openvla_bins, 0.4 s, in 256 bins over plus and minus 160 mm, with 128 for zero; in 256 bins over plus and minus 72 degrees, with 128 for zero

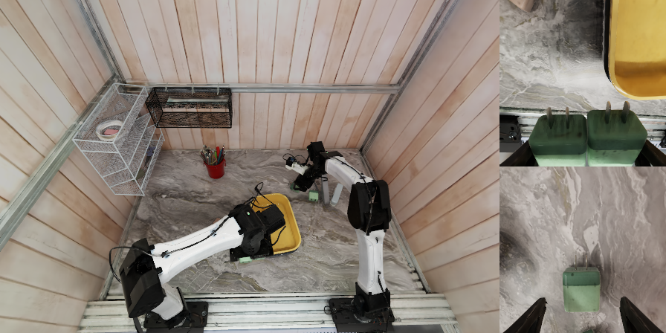R 229 75 1011, -32 42 85, 57 -63 53, 73. L 6 285 713, 4 61 79, 99 -12 3, 84. Camera 880, 0 -63 -77

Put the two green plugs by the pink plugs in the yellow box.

129 128 128 128 128 128 196 176 94 153 128 127 127 117
